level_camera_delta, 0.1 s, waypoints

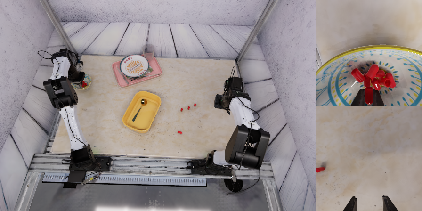R 345 830 471, 9 91 41, 98 0 -21, 30. L -484 911 660, -2 100 7, 100 3 -8, 8. Camera 951, 1 87 48, 100 -1 0

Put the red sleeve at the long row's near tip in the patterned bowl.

R500500500500500499501 L500483501503499502496
